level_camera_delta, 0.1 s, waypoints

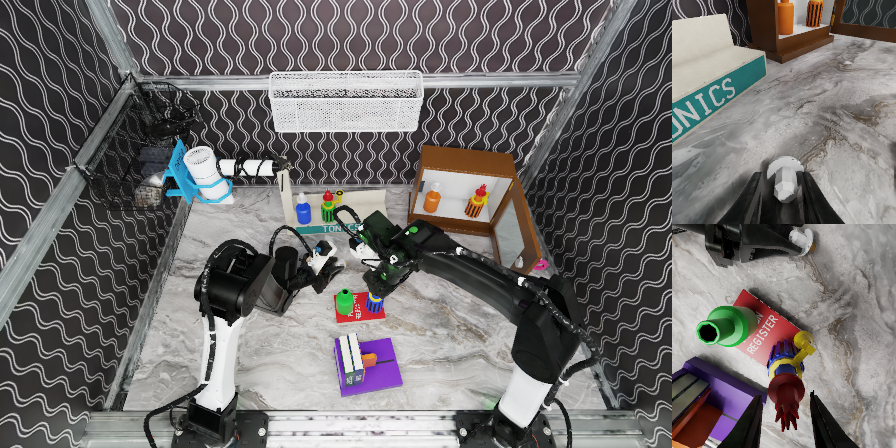R 98 751 409, -15 97 17, 74 -1 67, 36. L -5 863 537, 79 31 52, 55 0 -84, 31. Camera 888, -1 78 62, 100 1 0

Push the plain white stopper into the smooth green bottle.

R502468498502500502501 L500500500500500500501
